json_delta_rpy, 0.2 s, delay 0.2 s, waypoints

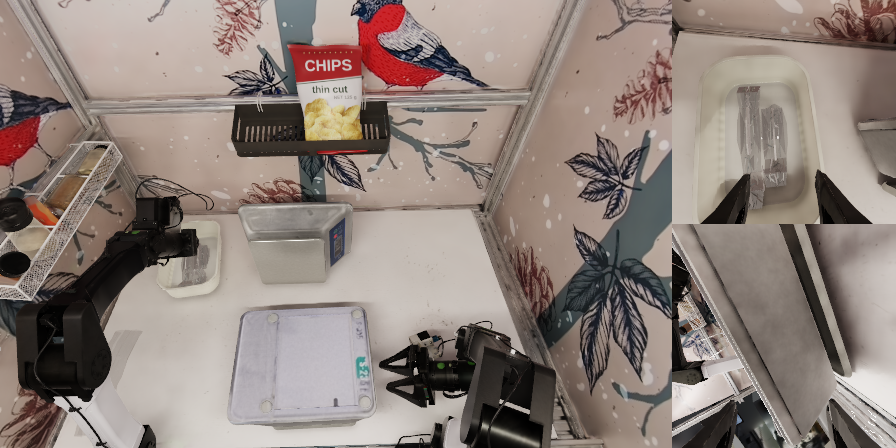R 146 -199 110, 14 93 -34, -39 -26 -88, 62. L 487 299 160, 64 0 -77, 5 -100 4, 45. Camera -125 -85 900, 67 -1 -74, -3 -100 -1

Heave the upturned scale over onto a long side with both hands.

{"right": {"position": {"x": 2.1, "y": -0.1, "z": -1.3}, "rotation": {"roll": 1.4, "pitch": 1.5, "yaw": -1.1}}, "left": {"position": {"x": -44.6, "y": -16.6, "z": -9.5}, "rotation": {"roll": -5.4, "pitch": 8.0, "yaw": -5.3}, "grip": 0.51}}
